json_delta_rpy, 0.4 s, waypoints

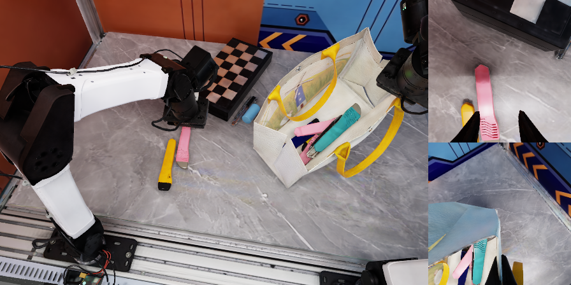R 331 -299 280, 53 -31 -79, -55 -83 -5, 4. L 336 136 84, 31 -4 -95, 0 -100 4, 45. Camera -120 3 687, 55 9 -83, 16 -99 0

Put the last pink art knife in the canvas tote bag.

{"right": {"rotation": {"roll": 0.1, "pitch": 0.0, "yaw": -0.1}, "grip": 0.00}, "left": {"position": {"x": -2.6, "y": 23.0, "z": -23.2}, "rotation": {"roll": 2.7, "pitch": 2.8, "yaw": 3.8}}}
